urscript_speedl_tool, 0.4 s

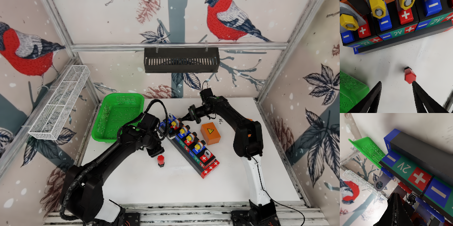R 71 757 584, -86 51 -5, 42 64 -64, 0. L -53 745 406, 32 90 28, 40 14 -91, 58. Camera 887, 0 77 64, 100 0 0

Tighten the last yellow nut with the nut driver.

speedl(in_tool([-0.003, 0.000, 0.003, -0.01, 0.00, 0.01]), a=5) # right
rq_move(255) # right
speedl(in_tool([0.035, -0.054, 0.013, 0.28, 0.64, 0.09]), a=5) # left
rq_move(137) # left
